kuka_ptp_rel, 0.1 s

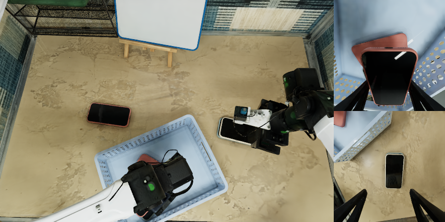R joints 2 95 79 -70 -13 -76, 311 -258 134, 4 23 -97, 98 -21 -1, 93. L joints -63 97 70 -63 -1 -19, 143 44 83, -1 2 -100, -68 -73 -1, 75. Camera 150 -4 756, 32 1 -95, 3 -100 -1

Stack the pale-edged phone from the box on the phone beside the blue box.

R: GRIP(93.6)
L: PTP_REL {A1 0.02, A2 0.07, A3 0.01, A4 0.01, A5 -0.01, A6 0.03}
L: GRIP(63.8)
